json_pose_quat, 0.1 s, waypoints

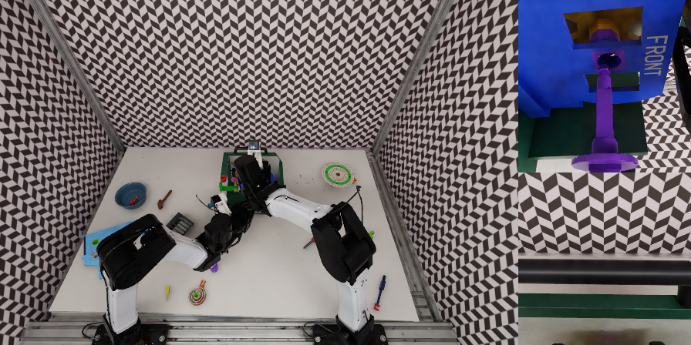R 492 -38 197, 93 -1 -36, 0 -100 1, 42. L 371 -33 136, 85 -52 -8, 0 -15 99, 9. Camera -109 -52 870, 64 0 -77, 0 -100 0
{"right": {"position": [0.492, -0.038, 0.197], "rotation": [0.006, 0.825, 0.002, 0.565], "gripper": 0.042}, "left": {"position": [0.371, -0.033, 0.136], "rotation": [0.568, 0.664, 0.318, 0.368], "gripper": 0.009}}

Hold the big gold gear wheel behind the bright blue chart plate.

{"right": {"position": [0.492, -0.038, 0.198], "rotation": [0.007, 0.823, 0.001, 0.568], "gripper": 0.000}, "left": {"position": [0.373, -0.033, 0.138], "rotation": [0.571, 0.662, 0.317, 0.368], "gripper": 0.000}}
